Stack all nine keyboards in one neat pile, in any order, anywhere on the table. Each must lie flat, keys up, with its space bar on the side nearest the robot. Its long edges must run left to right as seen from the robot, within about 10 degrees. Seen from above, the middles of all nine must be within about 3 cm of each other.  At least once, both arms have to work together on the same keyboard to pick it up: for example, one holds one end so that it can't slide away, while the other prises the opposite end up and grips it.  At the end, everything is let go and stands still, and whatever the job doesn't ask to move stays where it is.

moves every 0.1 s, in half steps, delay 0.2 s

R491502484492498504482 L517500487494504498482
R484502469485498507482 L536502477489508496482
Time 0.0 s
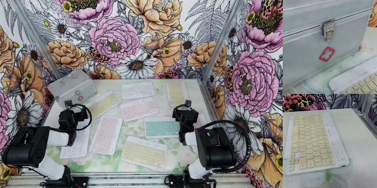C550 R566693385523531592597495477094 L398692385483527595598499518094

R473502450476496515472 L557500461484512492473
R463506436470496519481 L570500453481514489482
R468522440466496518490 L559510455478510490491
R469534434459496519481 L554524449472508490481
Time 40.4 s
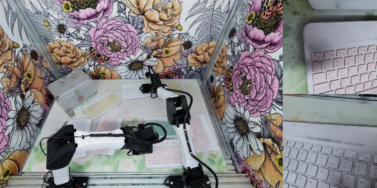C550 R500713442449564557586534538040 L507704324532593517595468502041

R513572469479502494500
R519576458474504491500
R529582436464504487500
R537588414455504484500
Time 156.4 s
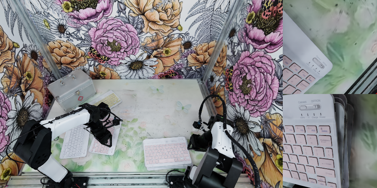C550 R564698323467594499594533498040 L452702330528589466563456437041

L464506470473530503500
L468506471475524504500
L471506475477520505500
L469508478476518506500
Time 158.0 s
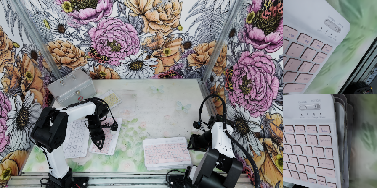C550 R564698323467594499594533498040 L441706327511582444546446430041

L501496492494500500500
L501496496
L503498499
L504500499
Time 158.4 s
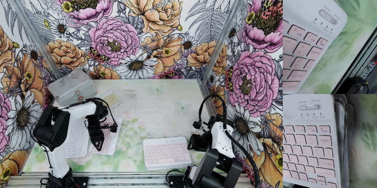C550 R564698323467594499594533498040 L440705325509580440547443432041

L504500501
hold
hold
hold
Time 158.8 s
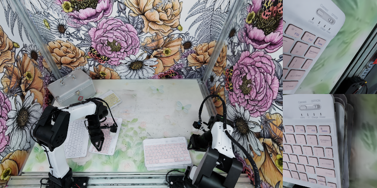C550 R564698323467594499594533498040 L440705325510579440547443432041

hold
L500528500
L500554500
L500566506504500499500
L500566511507502498500
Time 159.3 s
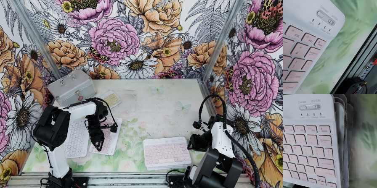C550 R564698323467594499594533498040 L440707325510579439547442433041

L505552523514502497500
L507542528518502496500
L520530526515498493500
L537530532517492489500
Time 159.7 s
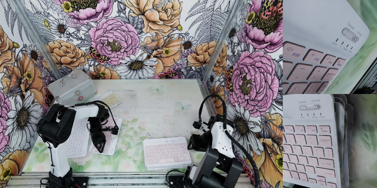C550 R564698323467594499594533498040 L441714326510579440547442433041

L563528544518486485500
L587528554519478481500
L606526561521476482500
L612526566521474482500
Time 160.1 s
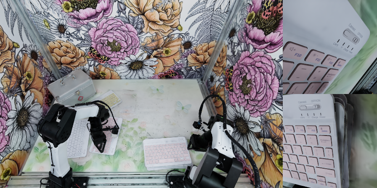C550 R564698323467594499594533498040 L444713327513579440550442436041

L615526571524472481500
L613526575524468481500
L611524580529464479500
L610524584532462477500
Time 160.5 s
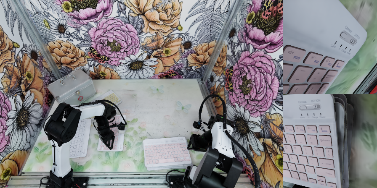C550 R564698323467594499594533498040 L456713332522579444556442441041

L606524585534460476500
L606524591536460477500
L607526598543460475500
L608528602547460476500
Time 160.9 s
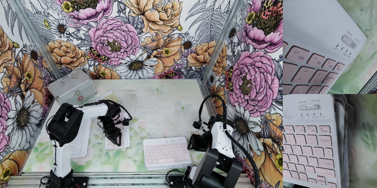C550 R564698323467594499594533498040 L466714336534580450565442452040

L603530605550460478500
L598530607549458481500
L589532606548458485500
L584534609546460489500
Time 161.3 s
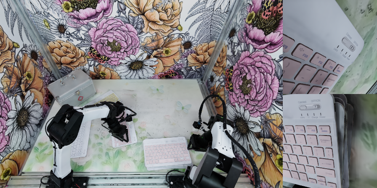C550 R564698323467594499594533498040 L478714342547580464570441461040

L500500500500500500500
L500500500500500500500
L486502491499506504500
L496504499
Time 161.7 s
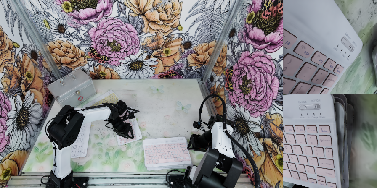C550 R564698323467594499594533498040 L481714344551580468571440464040

L499504502
L501504504
L501504504
L497506501506518500500
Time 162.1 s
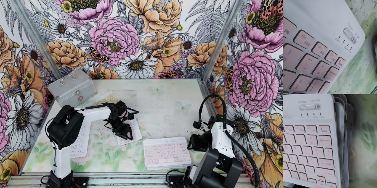C550 R564698323467594499594533498040 L481714343550580467572440464040

L494510500511534500500
L492512499513548500500
L490516499517556500500
L491526507521552501500
L494538517525544501500
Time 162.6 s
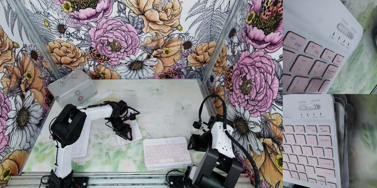C550 R564698323467594499594533498040 L480714343545580459564440451040

L517536540531522496500
L542534562536502489500
L551534571536492488500
L563534584537484486500
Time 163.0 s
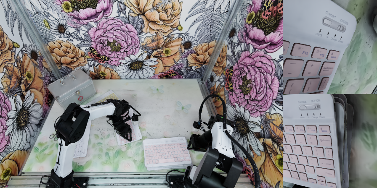C550 R564698323467594499594533498040 L480714342541580456556440442040

L569536591537478486500
L555538577532480492500
L538540560526484499500
L519528536516490502500
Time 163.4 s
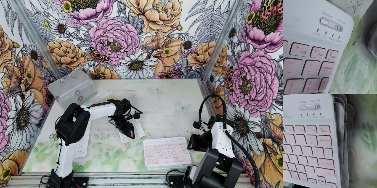C550 R564698323467594499594533498040 L486714347548580464557441443040

L508518518509494505500
L512492519511498500500
L520468522512498496500
L517446523514498497500
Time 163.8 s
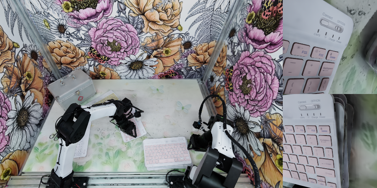C550 R564698323467594499594533498040 L487714348549580466559441445040

L517426519512498496500
L509436512510498497500
L506450506510498497500
L505462504510498497500
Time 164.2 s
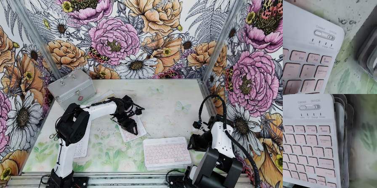C550 R564698323467594499594533498040 L489709351549581467558442443040

L506468506510498497500
L507468509510498497500
L509468510510498495500
L509470510510500495500
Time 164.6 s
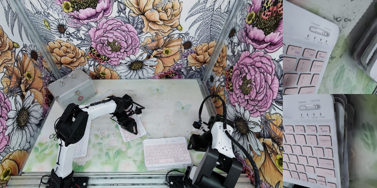C550 R564698323467594499594533498040 L488708350549581467559442444040

L509478510510500497500
L508492507505500498500
L503502503
L499506502
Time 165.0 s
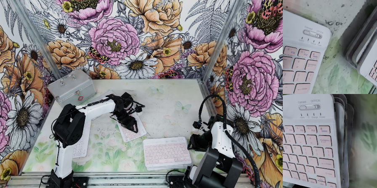C550 R564698323467594499594533498040 L489703351550581471558443441040

L499506502
L499506502
L500506500
L500506500
L498506499
L498506499
L499506497
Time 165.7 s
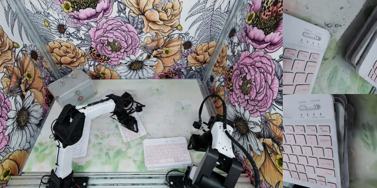C550 R564698323467594499594533498040 L490703351550581471558443441040

L499506497
R478494507500508500500 L492502512503500497500
R457490514500516500500 L484500526506500494500
R431484520500524500500 L479496541512502490500
R419480524501534503500 L472494554515502486500
R437484522502532505500 L479494541513504488500
R436488526502538507500 L483494541514506486500
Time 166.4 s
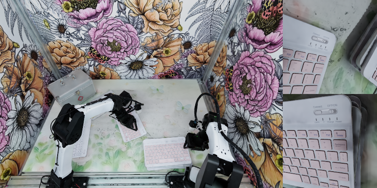C550 R556696325469595500595531494040 L487703357553581475557444440040

R428488529500540506500 L484492543514508484500
R440490525501530504500 L490492535510506484500
R439490529502536505500 L487492542512506483500
R435490534504542506500 L488492547513506481500
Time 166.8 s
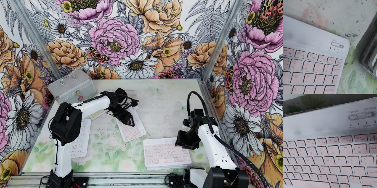C550 R545695327469595502594531483040 L483703363556580480555446436040

R444490531505532504500 L495492538512506483500
R443492535506536502500 L490496545513506481500
R439494540506540500500 L489498549513508481500
R440494538506532500500 L490500545512508483500
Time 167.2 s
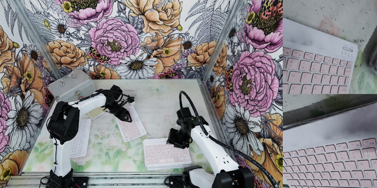C550 R536695329469595506590531470040 L480701369561578485552447433040

R435496545508538503500 L488500551513506481500
R431494552508542501500 L488500551516508480500
R419490554510540501500 L487500555516508478500
R413490558514542503500 L485502560518506479500
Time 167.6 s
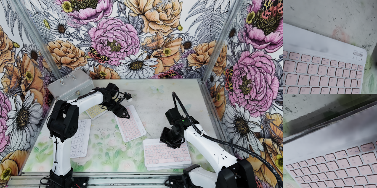C550 R526697330471596507586529459040 L477701376565575489548448429040

R412490562516544504500 L482502562518506479500
R410494561515546505500 L484502562519508477500
R436488555515536505500 L493500544515508482500
R434492553514536507500 L493502544516508480500
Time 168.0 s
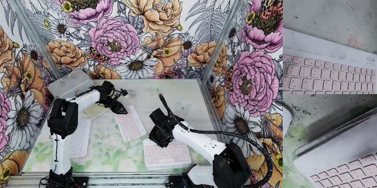C550 R513699334476596510580526446040 L472702385571571495544451425040

R428496553515536505500 L490504545516508480500
R416502551513536505500 L487506555516508478500
R433500546513530505500 L488506547513506481500
R444498544513528507500 L491506537512506483500
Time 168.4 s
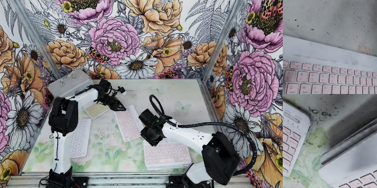C550 R503702338478597515572526436040 L470703392575566499540453421040

R452498540513526507500 L498504529512508483500
R450500537513522505500 L498504529512508485500
R456500533513520505500 L496506528512506485500
R461496531513516505500 L496508524509506486500
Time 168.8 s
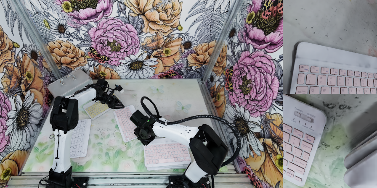C550 R497705341480596518564527428040 L467704397578563502537455419040

R466492530511514504500 L497506520507506487500
R468492529511512504500 L500506517506506489500
R469492527511510504500 L498506516506504489500
R472494524509510503500 L499504515506504489500
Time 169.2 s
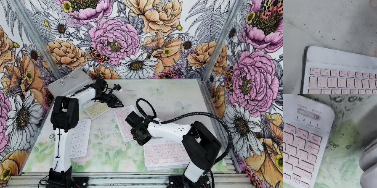C550 R493707343482596520559527424040 L466705400580560503536457417040

R472496524509510503500 L498506516506504489500
R475492523509506503500 L498506512503504491500
R480490520509504503500 L500506511503504492500
R484486520509502503500 L502504507503504492500
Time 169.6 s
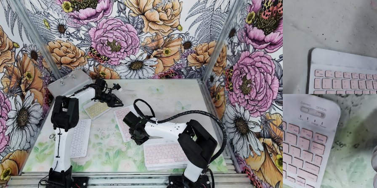C550 R491708343482596521557527422040 L466705401581559504535458416040

R484486520509502503500 L502502505503504492500
R485486518509502503500 L503504503503504492500
R485486518509502503500 L503504503503504492500
R488488517509502503500 L501504503500504494500
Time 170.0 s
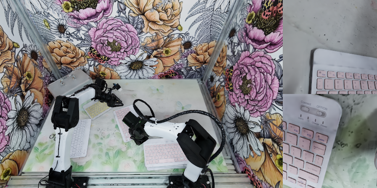C550 R490708344482596522556528422040 L466705402581558504534458416040

R492494510506500502500 L499504502
R496498505
hold
hold
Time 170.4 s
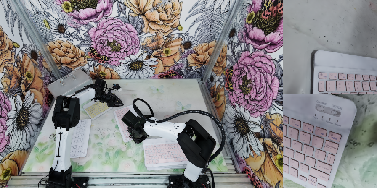C550 R489707346481595525555532423040 L466706402583556503532458415040

hold
hold
hold
R497516503 L501514496
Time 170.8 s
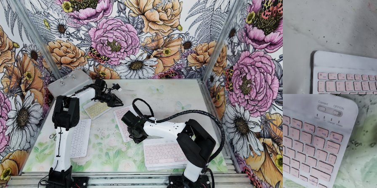C550 R489707346481595525555532423040 L466705402583556503532457415040

R493530508500502500500 L504526495497500501500
R490538509 L505536493
R494536506 L503542491
R499530504 L504544489
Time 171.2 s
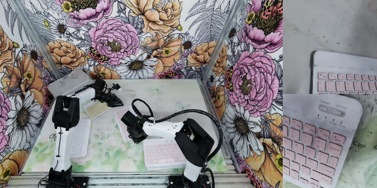C550 R488710347481595525555532423040 L466706403583556503532458415040

R502528501 L503540491
R507530498 L503536492
R510532495 L503536492
R512532496 L503536491
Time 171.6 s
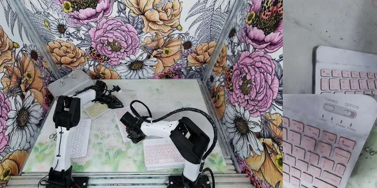C550 R486712349480594527555533423040 L466710402583556503532457415040

R512532496 L503536491
R512528496 L503530491
R513522494 L503524492
R513516494 L503520492
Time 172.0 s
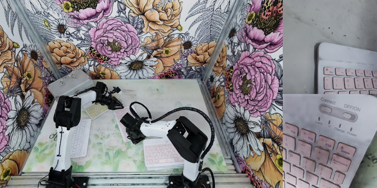C550 R485715349480594527555533423040 L466713402583556503532457415040

R515514493 L503518492
R515516493 L503518492
R515516493 L503520491495500502500
R515514493 L501516492495500502500
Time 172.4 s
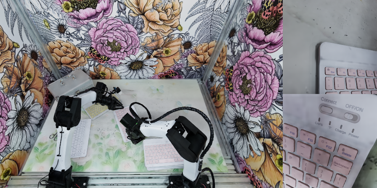C550 R485715349479594527554534423039 L466713402583556503532458415040

R515514493 L502512494
R513514492496502494500 L501506496
R513514492496502494500
R513514492496502494500
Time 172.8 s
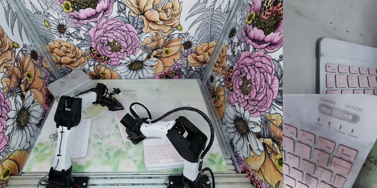C550 R485715349479594527554534423039 L466715401583556502532457416040

R513514492496502494500
R513514492496502494500
R515514493496502494500
R515500493496502494500
R515486493496502494500
R517490487496502494500
R519490483498502495500
R511488487
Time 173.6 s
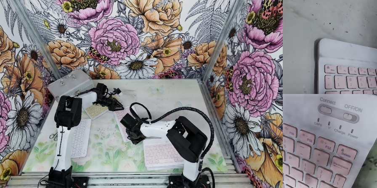C550 R486716348481595526555532423039 L466715401583556502531457415040

R507492492
R502496494
R501500496
R501504496
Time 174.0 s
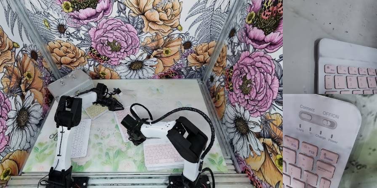C550 R488716347482595526554531422039 L466715401583556502531457415040

R501504498
R501504496
R501504496
R501504496
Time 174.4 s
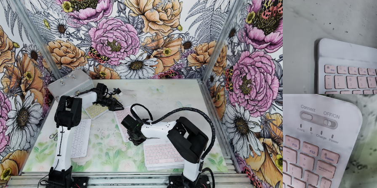C550 R488716347481595526554532422039 L466715401583556502531457415040

R502504494
R502504494
R502504494
R502504494
R502504494
R502504494
R501504496
R502506494
R502506494
R501504496 L501500496
R501502496 L503500491
R501502496 L505500485
R501502496 L507502479
R501502496 L509502476
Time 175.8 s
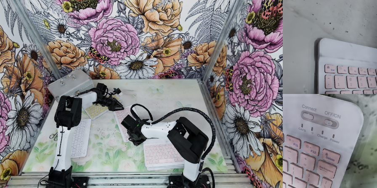C550 R488716348481594527554533422039 L466715401583556502532457416040

R501502496 L512500472
R501502496 L514500467
R501502496 L513500464493500502500
L513500464493500502500
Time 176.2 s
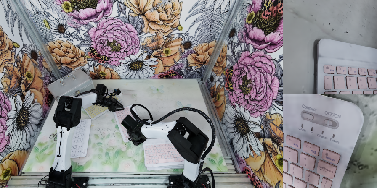C550 R488716348481594527554533422039 L467715400583556504532459415040

L511500464493500502500
R501502498 L511500464493502502500
R503504499 L514502460493502502500
R501504498 L511502464491502501500
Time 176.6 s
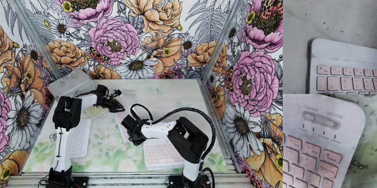C550 R488716348481594527554533422039 L468715398583556505532460414040

R501504498 L510500467491502501500
L508500471492502499500
R501504498 L508500471492502499500
L508500471492502499500
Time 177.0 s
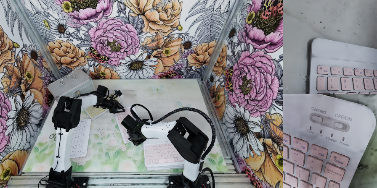C550 R488716348481594527554533422039 L468715397583556505533460414040

L508500471491502501500
R501504498 L507500475491502501500
L506500477492502499500
L504500476490502499500
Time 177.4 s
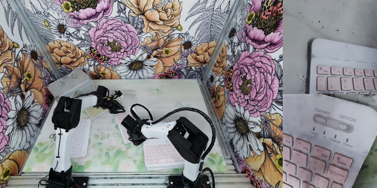C550 R488716348481594527554533422039 L468715397582556505533460414040

L506500479490502499500
L507500479490502499500
L507500481492502499500
L506500483492504499500
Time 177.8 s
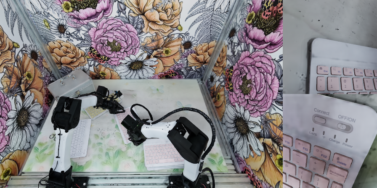C550 R488716347482595526554532422039 L468715396582557506534460415040

L506500483492504497500
L505500485492504497500
L507500486494504498500
L507500487494504498500
